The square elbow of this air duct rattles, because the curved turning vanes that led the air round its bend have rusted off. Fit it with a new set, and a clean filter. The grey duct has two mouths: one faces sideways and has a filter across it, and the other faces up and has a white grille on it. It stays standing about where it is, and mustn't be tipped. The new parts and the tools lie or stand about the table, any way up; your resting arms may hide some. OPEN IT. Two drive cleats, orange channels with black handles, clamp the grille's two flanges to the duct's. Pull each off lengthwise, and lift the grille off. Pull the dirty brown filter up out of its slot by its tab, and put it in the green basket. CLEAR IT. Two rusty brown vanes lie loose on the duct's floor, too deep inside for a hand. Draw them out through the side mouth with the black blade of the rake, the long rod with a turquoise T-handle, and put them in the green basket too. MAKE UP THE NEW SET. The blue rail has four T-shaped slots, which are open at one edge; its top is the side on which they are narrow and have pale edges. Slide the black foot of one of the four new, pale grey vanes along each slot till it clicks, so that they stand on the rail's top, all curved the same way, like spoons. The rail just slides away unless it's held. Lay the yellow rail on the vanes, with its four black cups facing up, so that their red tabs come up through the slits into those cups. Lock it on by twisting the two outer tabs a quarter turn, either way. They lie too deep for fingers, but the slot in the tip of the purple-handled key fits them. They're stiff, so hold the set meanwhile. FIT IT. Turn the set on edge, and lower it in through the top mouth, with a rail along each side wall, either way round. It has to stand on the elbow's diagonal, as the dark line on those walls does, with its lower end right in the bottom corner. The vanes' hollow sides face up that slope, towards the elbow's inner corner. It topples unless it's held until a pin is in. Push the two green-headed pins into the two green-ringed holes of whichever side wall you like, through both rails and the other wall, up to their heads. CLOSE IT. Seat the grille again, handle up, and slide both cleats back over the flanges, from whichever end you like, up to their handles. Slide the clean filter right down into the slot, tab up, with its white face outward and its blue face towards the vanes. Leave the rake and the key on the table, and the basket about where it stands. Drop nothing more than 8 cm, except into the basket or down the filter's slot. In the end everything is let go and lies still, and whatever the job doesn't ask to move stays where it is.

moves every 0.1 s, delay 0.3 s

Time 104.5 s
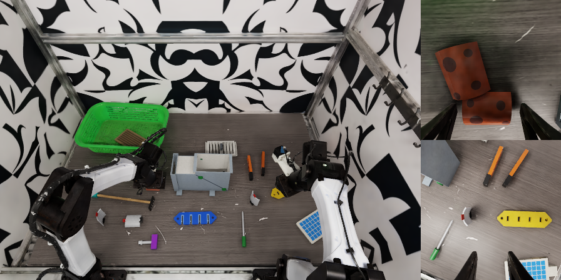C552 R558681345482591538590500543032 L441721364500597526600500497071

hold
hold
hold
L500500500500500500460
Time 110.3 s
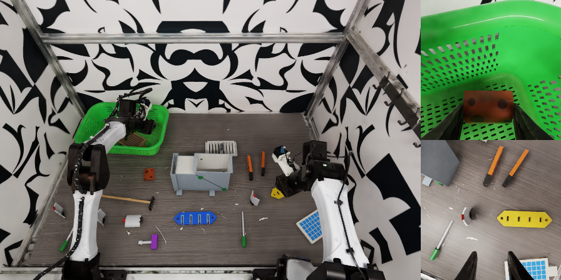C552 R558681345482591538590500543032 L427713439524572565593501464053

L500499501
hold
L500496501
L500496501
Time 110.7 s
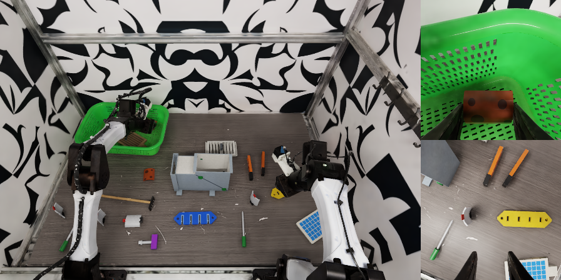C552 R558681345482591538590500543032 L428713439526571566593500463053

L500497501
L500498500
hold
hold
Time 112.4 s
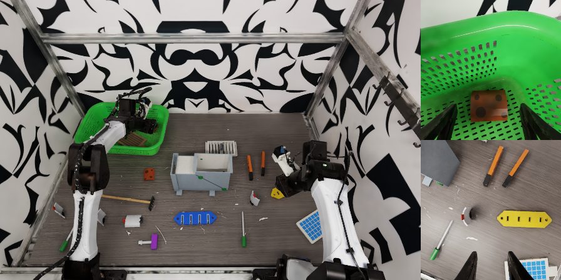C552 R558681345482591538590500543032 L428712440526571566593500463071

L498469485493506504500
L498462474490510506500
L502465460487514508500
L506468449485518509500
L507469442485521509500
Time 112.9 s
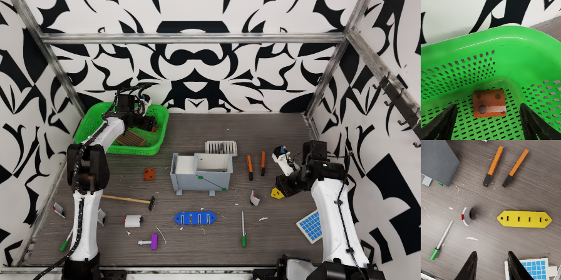C552 R558681345482591538590500543032 L428706439526573563592502460071

L508464442488522508500
L508467455493517506500
L507468455494518505500
L508471453494520504500
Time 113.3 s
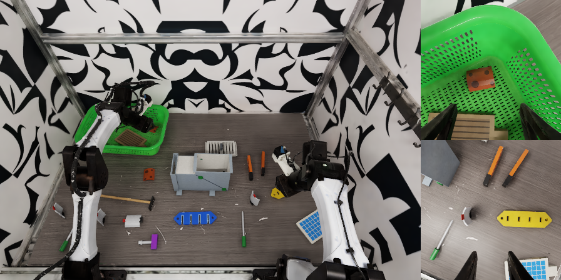C552 R558681345482591538590500543032 L428701428528584547584503446071

L508477461495517503500
L506478457495518502500
L504479452494520502500
L504481444493524501500
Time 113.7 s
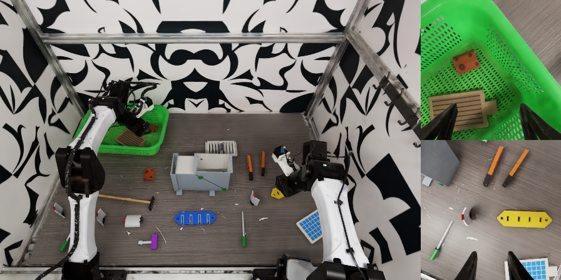C552 R558681345482591538590500543032 L428694416530589535573503431071

L503480441494526500500
L502484440494527499500
L502487440495527498500
L502494442497527496500
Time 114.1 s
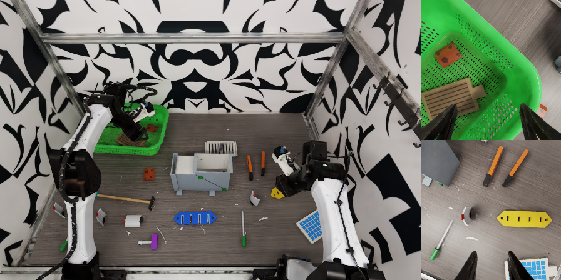C552 R558681345482591538590500543032 L429691404533591524557501418071

L502499442499527494500
L503509449501524492500
L505517458504522491500
L507515472506517492500
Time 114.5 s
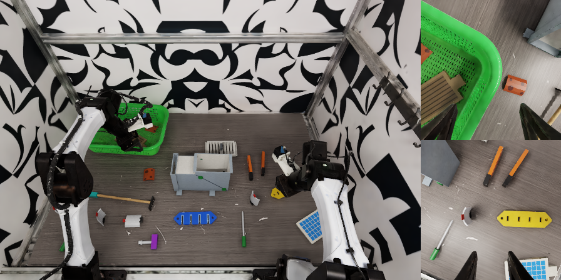C552 R558681345482591538590500543032 L428691391538592512538497408071

L509517483507513493500
L511515491507509494500
L511514492506506495500
L510510493505504495500
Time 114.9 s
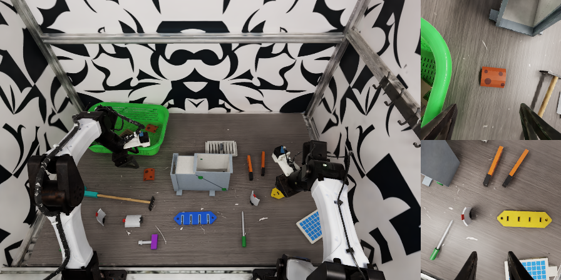C552 R558681345482591538590500543032 L428700378545589503518494402071

L510506493505504496500
L510503493504503496500
L510501493503502497500
L510499493502502497500
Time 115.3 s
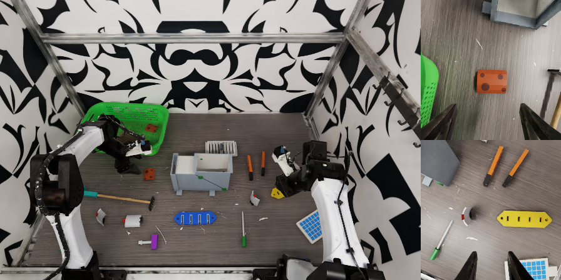C552 R558681345482591538590500543032 L429707377547588504514497401071

L510499492502501497500
L510500491501501497500
L510502489500501497500
L510498490500501497500
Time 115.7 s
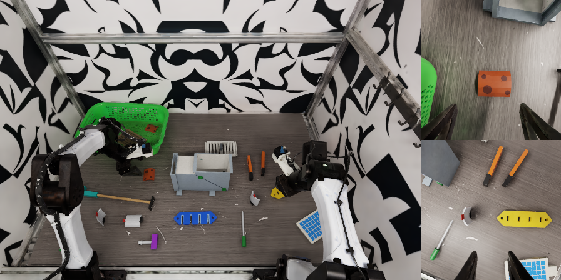C552 R558681345482591538590500543032 L429710378547588506513500401071

L510496490499501497500
L510494490499501497500
L510493489499501497500
L509493489498501497500
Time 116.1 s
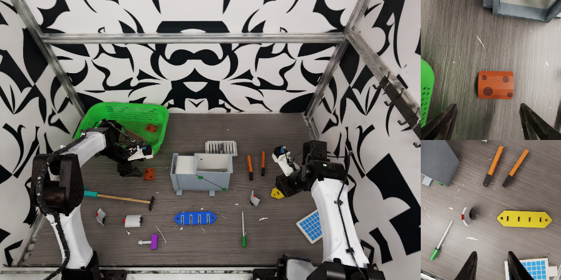C552 R558681345482591538590500543032 L429712378547588507513501401071

L509494488498501497500
L508494489498501498500
L505495491
L502496495
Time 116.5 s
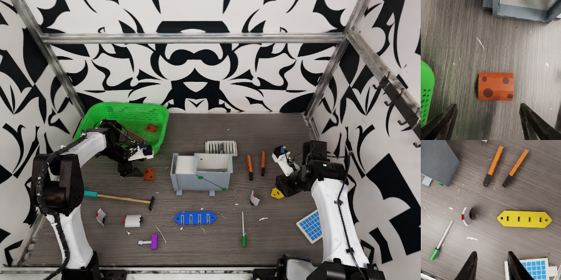C552 R558681345482591538590500543032 L430712378548588507512502401071

L500499497
L499501498
L499501499
hold
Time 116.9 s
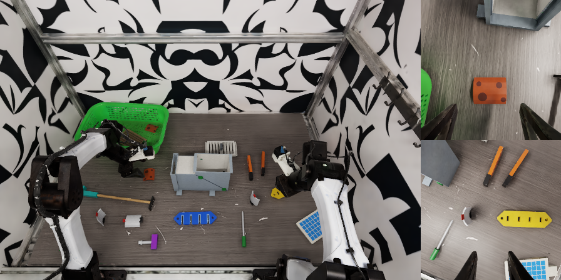C552 R558681345482591538590500543032 L432710376549587506511501401071

hold
hold
hold
hold
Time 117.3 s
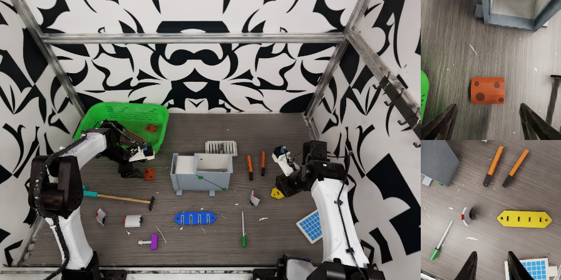C552 R558681345482591538590500543032 L432710375549587506512500401071

hold
L502506501
L504511502
L505516502
L507520504
L507522504
L506522505
L505523504
L503519503
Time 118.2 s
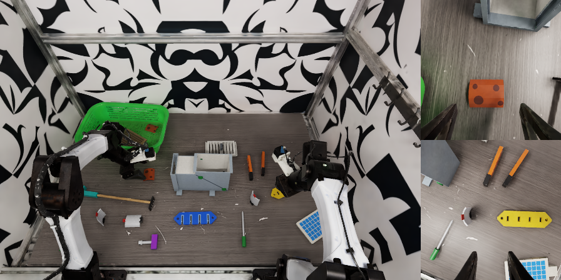C552 R558681345482591538590500543032 L433712375549587506512500401071

L503519502
L504519502
L504521502
L504521502
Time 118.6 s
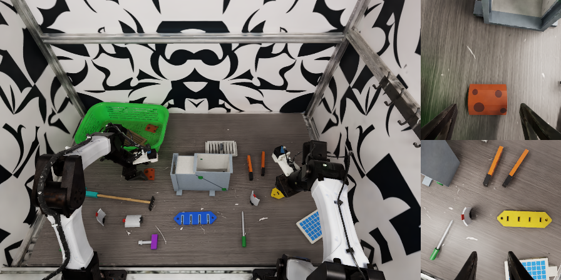C552 R558681345482591538590500543032 L434715375550587507512501401071

L503518502
L502515501
L502513501
L501513500
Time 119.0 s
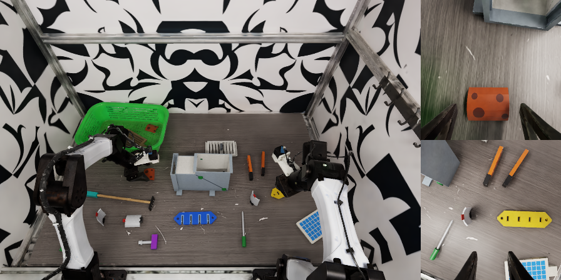C552 R558681345482591538590500543032 L435717376550587507512501401071

L501513500
L501513500
L501511499
L500507500
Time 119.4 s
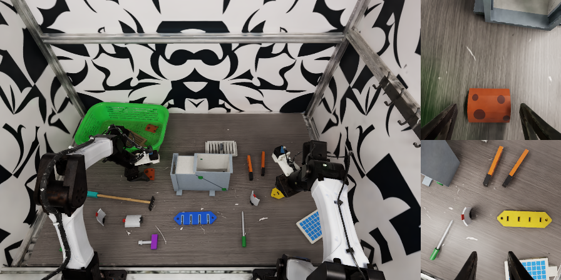C552 R558681345482591538590500543032 L435718376550587507512501401071

L500502501
hold
hold
hold
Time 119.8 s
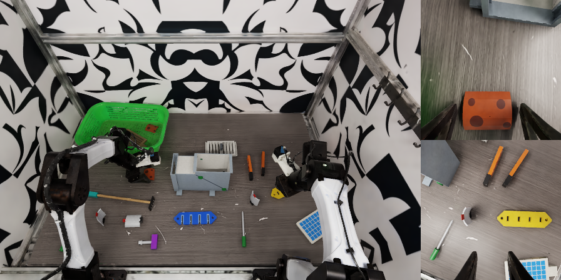C552 R558681345482591538590500543032 L435721376550587506512500401071

hold
L499500500500500500460
L499500500500500500460
L499500500500500500460
L499500500500500500460
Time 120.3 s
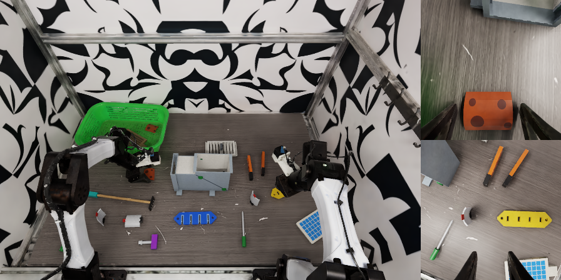C552 R558681345482591538590500543032 L436721376550587506512500401053

L499500500500500500460
hold
hold
hold
